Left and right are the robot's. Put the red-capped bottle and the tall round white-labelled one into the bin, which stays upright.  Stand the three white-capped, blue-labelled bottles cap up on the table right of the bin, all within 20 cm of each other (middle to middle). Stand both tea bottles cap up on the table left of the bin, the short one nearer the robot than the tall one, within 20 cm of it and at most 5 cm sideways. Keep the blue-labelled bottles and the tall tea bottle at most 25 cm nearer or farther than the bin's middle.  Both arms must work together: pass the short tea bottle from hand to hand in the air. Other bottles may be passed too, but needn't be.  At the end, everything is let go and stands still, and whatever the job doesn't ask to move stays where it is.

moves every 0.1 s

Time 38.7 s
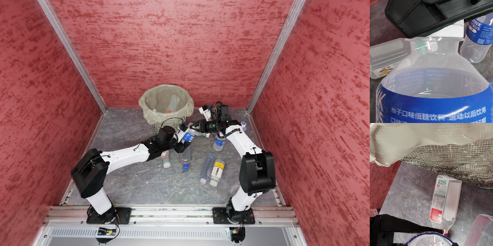C550 R507666382415544528552573544029 L501681372565553555564500424057

R500500499500500500486
R500499499500500500487
R500500499500500500487
L501500500500500500534
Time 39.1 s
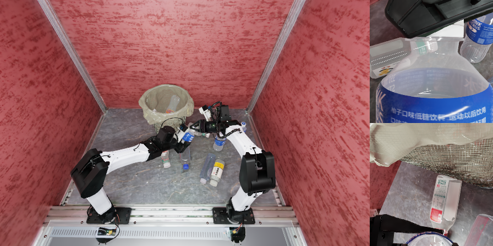C550 R507667382415544528552573544029 L501681372565553555565499424062

L501500500500500500534
L501499500500500500522
R500497500
R500497500
R500497500
R500497500
R500497500
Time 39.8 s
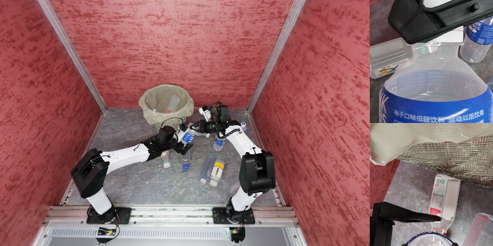C550 R507667381415545528553573544029 L501681372565553555565499424090

R500497500 L493496494
R500497500 L485493488
R510497507503502496490 L467484476498498501500
R521498515506504492490 L450479466496496503500
